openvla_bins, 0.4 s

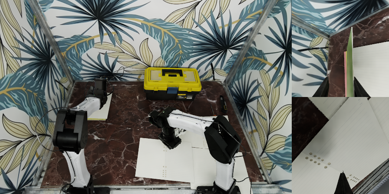R 129 265 860, 16 76 63, 62 42 -67, 0. L -313 -29 992, -48 -20 86, 76 39 52, 39. Camera 897, 1 -62 -78

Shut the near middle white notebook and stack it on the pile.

158 136 118 153 118 150 0 136 140 142 127 128 128 216
